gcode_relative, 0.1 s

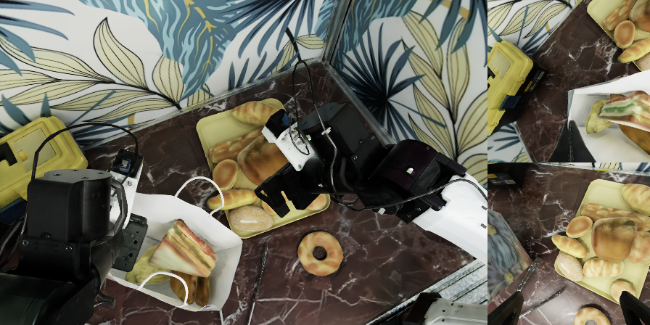R 345 -153 255, 52 33 -79, 31 -93 -18, 95. L 374 119 316, 60 -9 -80, -58 -73 -35, 2. Camera 159 1 774, 41 -19 -89, -43 -90 -1

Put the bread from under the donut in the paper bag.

T1 G91 G1 X15.0 Y-13.6 Z-19.9 A-1.1 B0.5 C-1.2 S94.8
T2 G91 G1 X1.6 Y-0.3 Z-0.6 A0.0 B0.0 C0.0 S0.0
